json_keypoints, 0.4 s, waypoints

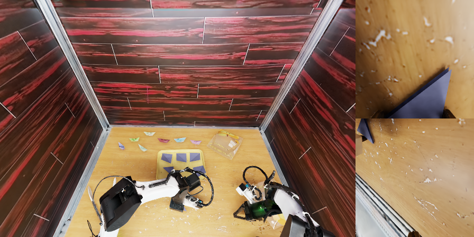R 139 -246 83, -5 72 -69, 11 -69 -72, 0. L 196 16 13, 0 2 -100, -98 19 0, 48. Camera -57 -1 888, 70 4 -71, 4 -100 -1
{"right": {"points": [144.9, -332.3, 166.0, 138.0, -239.1, 90.1, 140.1, -252.8, 75.7]}, "left": {"points": [195.6, 13.9, 133.1, 162.8, 22.8, 13.2, 229.2, 10.0, 13.1]}}

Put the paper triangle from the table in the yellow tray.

{"right": {"points": [144.8, -332.2, 166.1, 137.8, -238.9, 90.3, 139.9, -252.5, 75.9]}, "left": {"points": [195.6, 13.8, 146.1, 174.5, 17.0, 24.6, 230.2, 6.3, 28.0]}}
